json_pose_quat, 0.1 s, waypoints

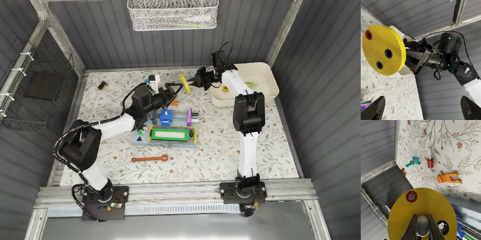R 506 -98 157, 27 78 -57, -55 -36 -76, 16. L 396 -29 230, 58 -81 -12, -21 -30 93, 92. Camera -182 -48 959, 50 1 -86, -3 -100 -3
{"right": {"position": [0.506, -0.098, 0.157], "rotation": [0.465, -0.825, 0.322, 0.016], "gripper": 0.016}, "left": {"position": [0.396, -0.029, 0.230], "rotation": [0.585, 0.743, 0.101, 0.311], "gripper": 0.092}}

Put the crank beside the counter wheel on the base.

{"right": {"position": [0.481, -0.092, 0.217], "rotation": [0.510, -0.744, 0.408, 0.144], "gripper": 0.001}, "left": {"position": [0.396, -0.028, 0.231], "rotation": [0.585, 0.739, 0.109, 0.316], "gripper": 0.093}}
